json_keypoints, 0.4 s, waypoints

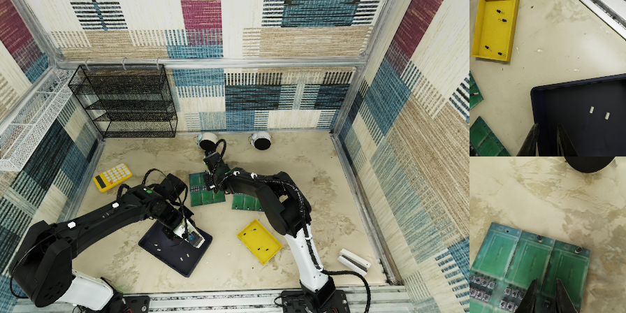R 459 20 32, 58 30 -76, 41 -91 -5, 18. L 197 71 97, -11 -50 -86, -72 63 -27, 19. Camera -127 -61 884, 63 -1 -77, -3 -100 -1
{"right": {"points": [389.3, -15.7, 123.3, 451.0, 37.7, 33.2, 466.6, 3.0, 31.4]}, "left": {"points": [210.3, 130.1, 200.1, 182.7, 83.0, 91.5, 211.0, 58.2, 102.0]}}

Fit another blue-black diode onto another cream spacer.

{"right": {"points": [358.3, -27.8, 162.5, 431.9, 20.1, 78.5, 438.3, -17.1, 71.7]}, "left": {"points": [201.9, 132.4, 192.6, 177.0, 97.1, 79.0, 203.8, 71.1, 87.7]}}
